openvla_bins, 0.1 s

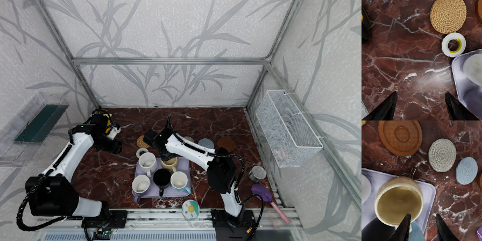R -35 173 823, 19 34 92, 92 -39 -5, 38. L -351 149 828, 6 44 90, 97 19 -16, 71. Camera 883, 0 -64 -77

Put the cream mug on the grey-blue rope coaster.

128 128 128 128 128 128 104 128 128 128 128 128 128 191
